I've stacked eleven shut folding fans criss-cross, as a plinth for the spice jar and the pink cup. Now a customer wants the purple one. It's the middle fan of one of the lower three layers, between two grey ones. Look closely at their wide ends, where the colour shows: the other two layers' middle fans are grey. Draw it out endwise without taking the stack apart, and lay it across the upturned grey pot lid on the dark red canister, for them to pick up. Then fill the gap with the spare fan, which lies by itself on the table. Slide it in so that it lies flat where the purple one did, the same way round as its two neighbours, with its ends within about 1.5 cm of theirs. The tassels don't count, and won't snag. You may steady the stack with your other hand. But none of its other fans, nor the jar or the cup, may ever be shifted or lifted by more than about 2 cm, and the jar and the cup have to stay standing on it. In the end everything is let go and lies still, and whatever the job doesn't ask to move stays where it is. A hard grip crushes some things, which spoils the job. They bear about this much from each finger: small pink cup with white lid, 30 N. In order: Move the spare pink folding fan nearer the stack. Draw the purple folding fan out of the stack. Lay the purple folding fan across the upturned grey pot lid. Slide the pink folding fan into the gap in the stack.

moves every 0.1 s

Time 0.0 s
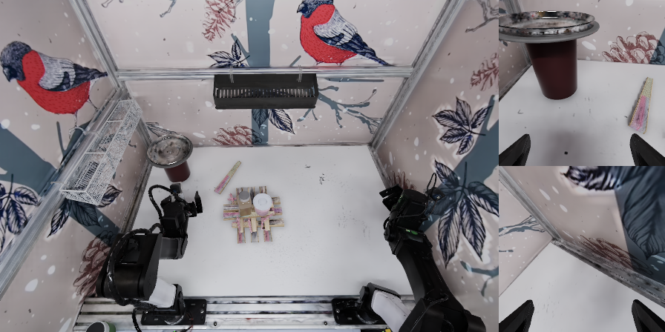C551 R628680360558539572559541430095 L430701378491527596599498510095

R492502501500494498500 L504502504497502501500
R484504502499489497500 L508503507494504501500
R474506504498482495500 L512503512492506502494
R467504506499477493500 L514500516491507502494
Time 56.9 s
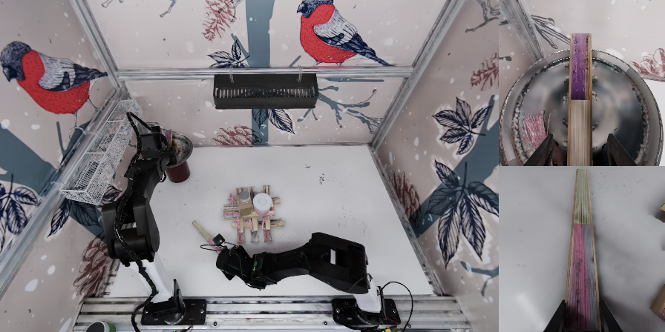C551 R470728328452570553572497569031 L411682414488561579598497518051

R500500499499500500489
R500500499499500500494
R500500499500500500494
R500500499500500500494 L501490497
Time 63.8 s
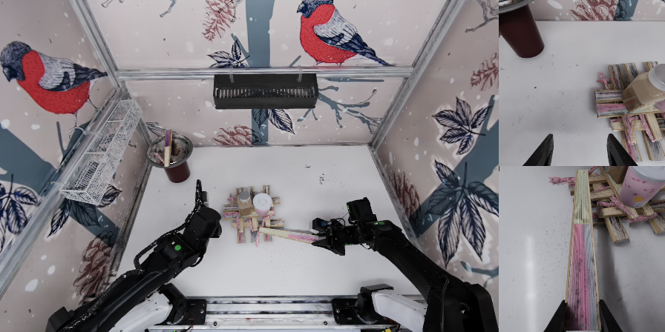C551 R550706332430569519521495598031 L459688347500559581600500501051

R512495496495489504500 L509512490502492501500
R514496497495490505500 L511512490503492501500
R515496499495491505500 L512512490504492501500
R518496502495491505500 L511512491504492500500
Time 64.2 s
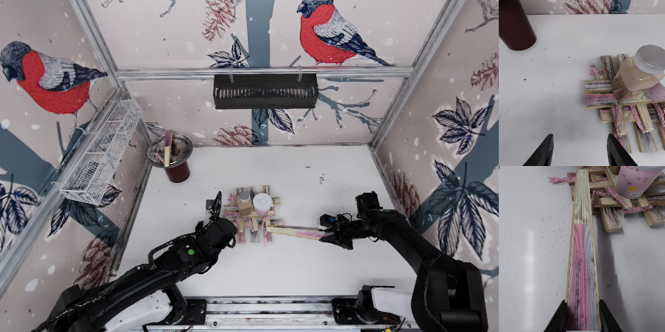C551 R558707336430570515516494599031 L466693343499559581600501501051

R519495505495492505500 L511511492505492500500
R521496511494492505500 L512510493505492500500
R521497514494492506500 L513511493505492500500
R513497507493493506500 L506506496505492500500
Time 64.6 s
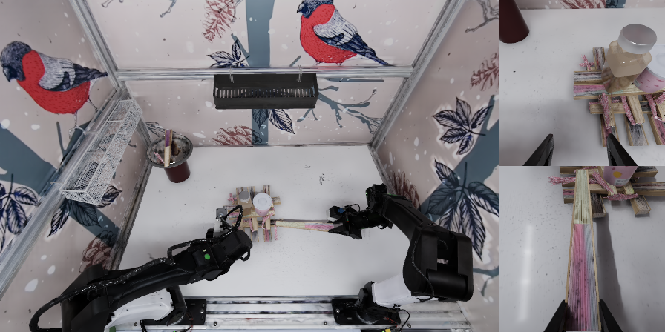C551 R568708344430570513511493599031 L473699340497558581600502502051

R512498507493494506500 L506504498505493499500
R512498510492495506500 L509503499506493499500
R510498509491496505500 L509503499505495500500
R512500513491496505500 L512504500505495500500
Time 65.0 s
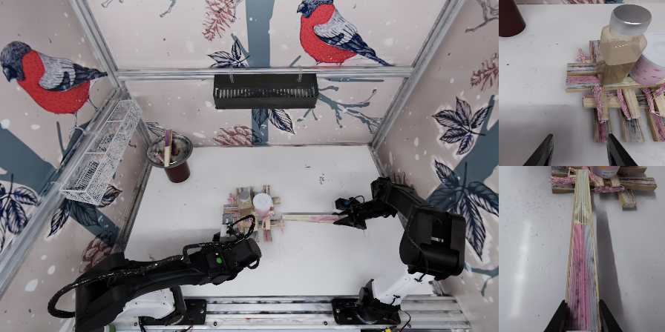C551 R574708352429570511507491599031 L476703338495557582600502504051

R512502513490495505500 L514502502506494498500
R509502508490496505500 L513499502505495499500
R508506509490497504500 L515500503505495498500
R506508511489496504500 L516500505506495498500
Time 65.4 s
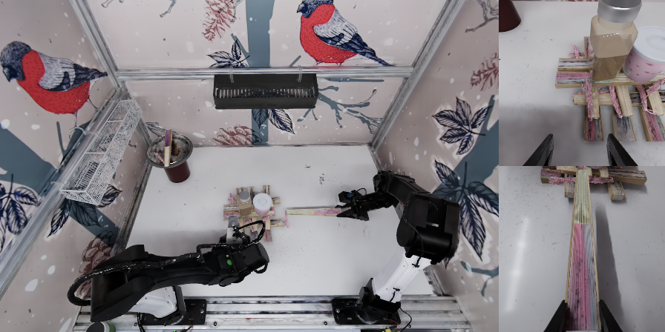C551 R579710361429570510504490599031 L481706337495556583600501506051

R504506509489497505500 L513500504506496499500
R500512511489497505500 L513502505506496499500
R496515511488497504500 L515502506506496499500
R495513509488497504500 L514501506505496500500
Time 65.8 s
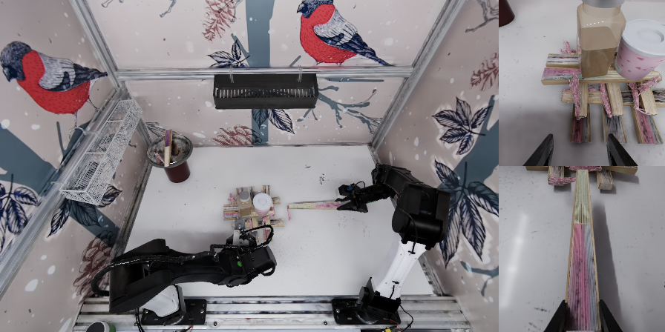C551 R582714371429570508501490599031 L487710338494555583600500507051

R490517508488497504500 L516502507505497500505
R484517502487497504500 L516502508505497499505
R483514499488497504500 L513501508505497500500
R481514495488498504500 L513501508505497500500
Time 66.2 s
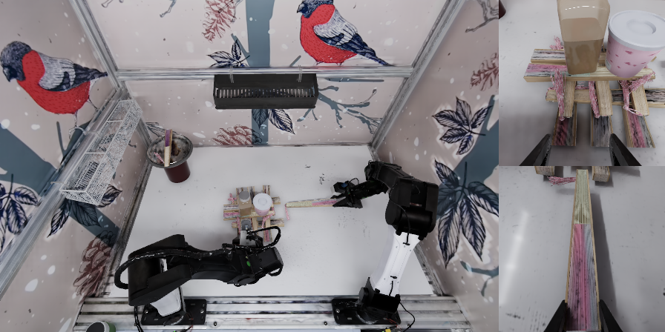C551 R580719376429571504497491600031 L492714339494554584600498508056

R482512492488499504500 L513500509505497501500
R482512493488500504500 L513500509505497501500
R485510492488501504500 L508499507504497501500
R486509492489501504500 L505497506504497502500
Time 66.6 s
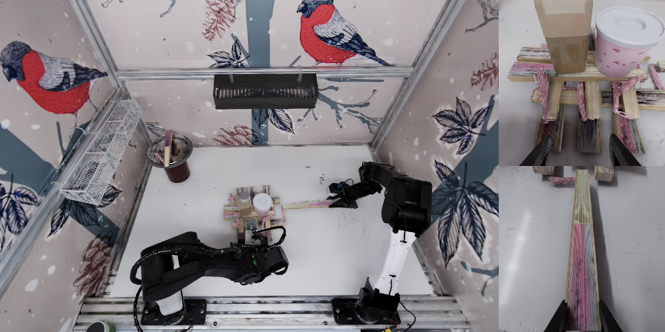C551 R577721376429571502495492600031 L496716341495554584600497508056

R487508492489501504500 L504497506504498502500
R485509491489501504500 L504498507503498502500
R484510489488501504500 L503499507503498503500
R484509489488501504500 L504499507503498503500
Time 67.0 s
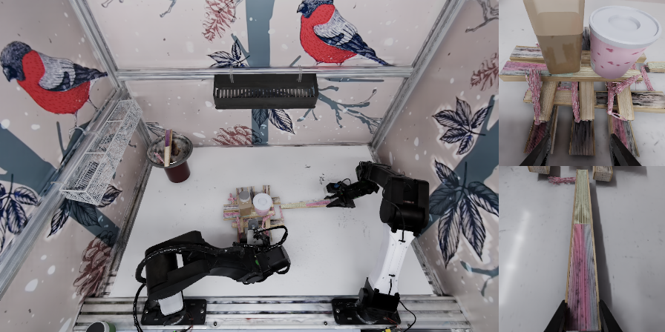C551 R575723378430571502495492600031 L498716342495553584600495508056

R485510488488501504500 L505499507503498504500
R488509486487501504500 L502498505503498504500
R490508485487501504500 L499497504503498504500
R491507485487502504500 L497496504503498504500
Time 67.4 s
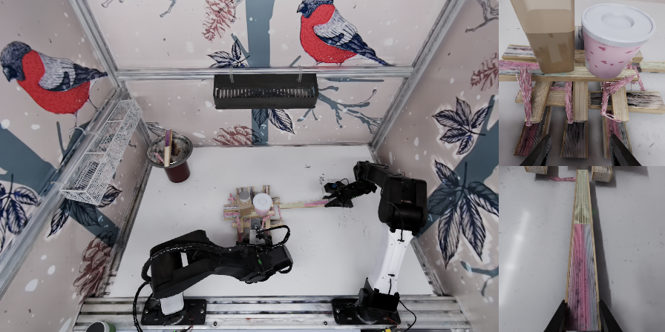C551 R574723378430571502495492600031 L500717342496553585600495508056

R492507485488501504500 L497496503503498504500
R492506485488501504500 L496496503503498504500
R492505485489501504500 L496496503503498505500
R493501487491501504500 L496497503502498504500
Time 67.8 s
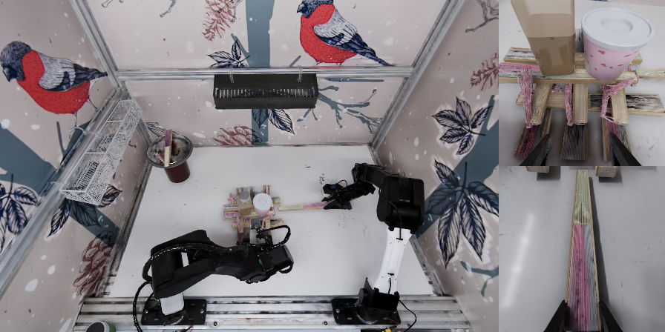C551 R573726376429570498495498600031 L500716343495552585600496509056

R495497491494501504500 L496499502501499504500
R496497493496501503500 L496500501
R498498496497500502500 L497500500
R499499498
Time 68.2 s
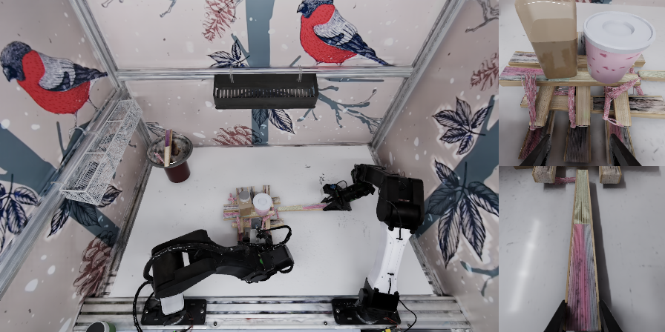C551 R572725374427568495496503600031 L499716343493551586600498510056

hold
R501499502
R501499503
R501499503
R501499503
R501499503
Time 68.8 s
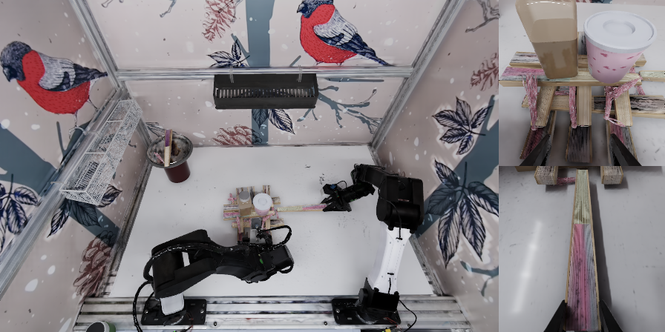C551 R571725374427568495496504600031 L499716343492551586600499510056

R501499502
hold
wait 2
R498499501502501499500 L501501511500500498494
R496497500502502499500 L501502522500500497494
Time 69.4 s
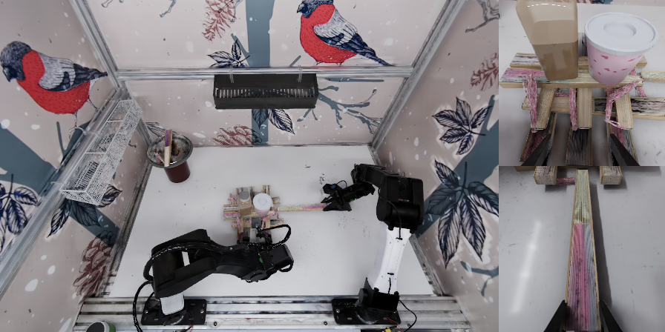C551 R571725374427568495496503600031 L498716345491550586599499511052

R494497499502503499500 L502506526500500496489
R493496498502504499500 L505510522500501496489
R493493500503505499500 L508509511499503497489
R494491502504505500500 L508506503499504497494
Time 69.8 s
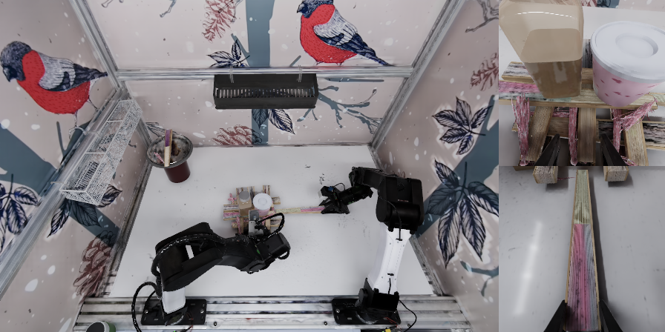C551 R570727372427568495498505600031 L498718352490549586599498513037

R494491503505505500500 L507503500499503497500
R494492503504505500500 L505503499499503498500
R493492502504505500500 L504504498499502498500
R493491503504505500500 L503504497498502498500
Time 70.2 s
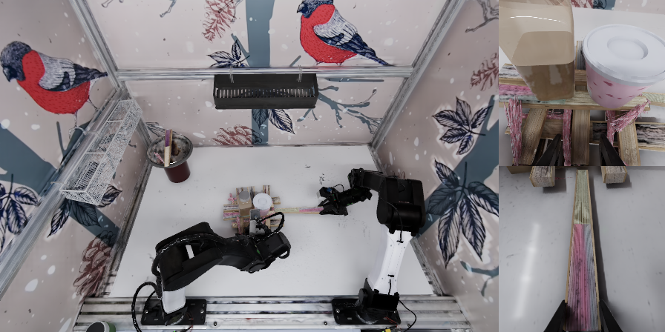C551 R568727371427568498502505600031 L499717352492549587599496511036

R493492502504505500500 L501504497
R494493502504505500500 L500504497
R495494502503505501500 L499506498
R495494502503504501500 L500508499
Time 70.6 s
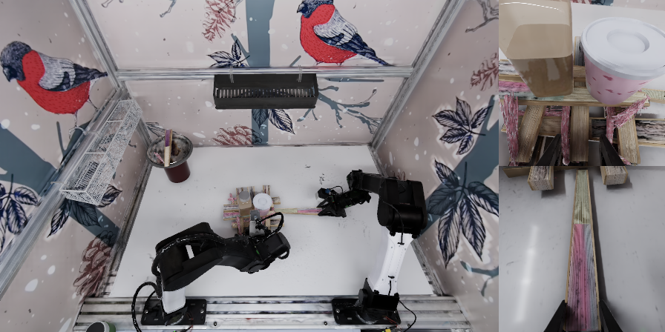C551 R566727370427568500505505600031 L499719352494551586599495510036

R496493503503503501500 L500508499
R497494503503503500500 L500510499
R497494503503502500500 L500509499
R498494502504502499500 L500509500
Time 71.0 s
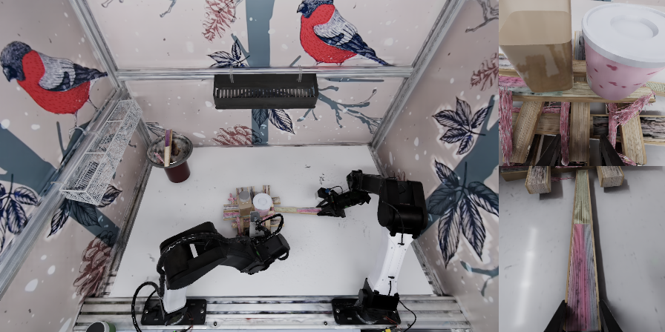C551 R566727370426567501507505600031 L499721352494551586599496510036

R498494502504501499500 L500506500
R499494502503501499500 L500503500
R499494503503501499500
R500496503
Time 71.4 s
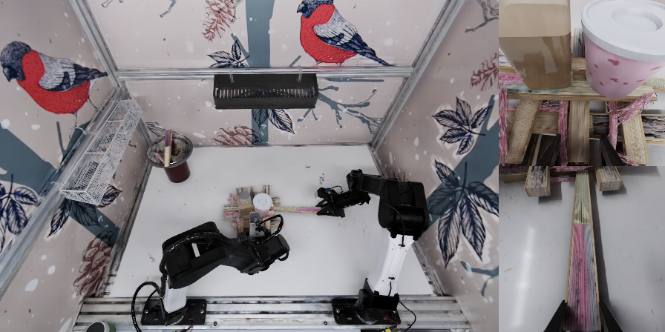C551 R565726371426568504507503600031 L500722352494551586599495510036

R501498501
hold
hold
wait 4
L499500499500500501495
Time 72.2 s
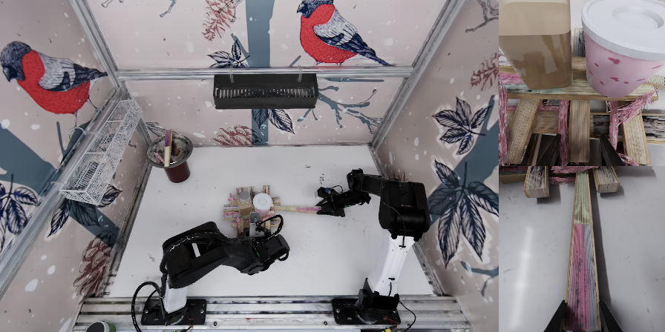C551 R565726371427568505508502600031 L499723352494551586599495510035

L499500499501500501495
L499500500500500501495
L499500500501500500495
L500499501501500500495
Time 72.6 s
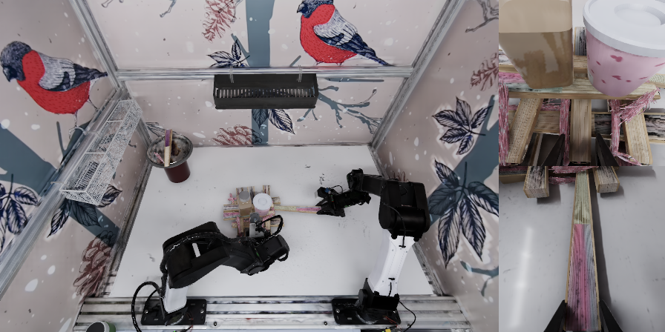C551 R565726371427568505508502600031 L499723351494551586599495510028

L500499500501500500495
L500498501501500500495
L500498501501500500495
L500498501501500500495
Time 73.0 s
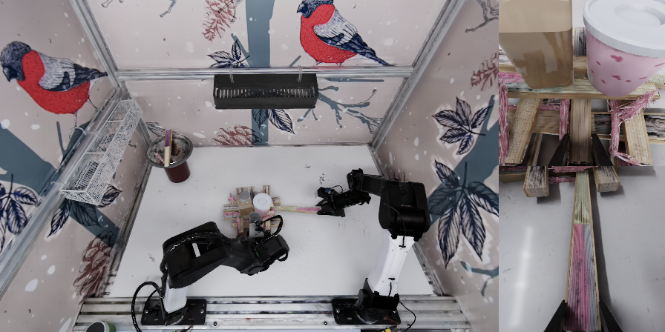C551 R565726371427568504508502600031 L499723351494551586599495510021

L500499500500500500495
L500499500500499500495
L499499500500499501495
L499499500500499500495
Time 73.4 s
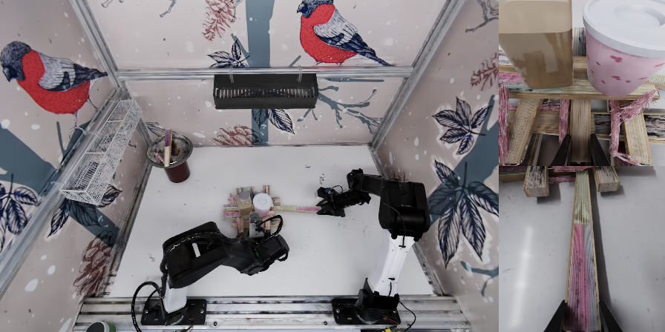C551 R565726371427568504508502600031 L499723351494551586599495510019

L500499500500499500495
L500499501500500500508
hold
hold
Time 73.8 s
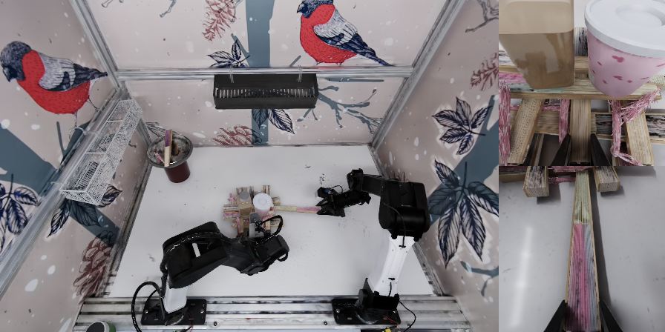C551 R565726371427568504508502600031 L499723351493551586599496510019

L502499500
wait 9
R496500499500499500500
R493500498500498500500
R490500498500497500500
R488499497500496500500
R490499498500497500500
R491499498500497500500
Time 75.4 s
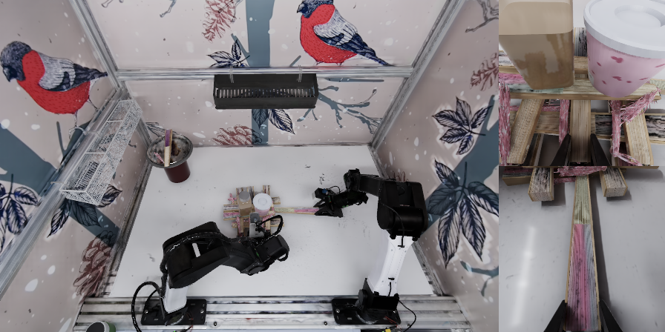C551 R563726370427568502505503600031 L499723352493551586599496510019

R491499499500497500500
R492499499
R492500499501497500500
R492500500
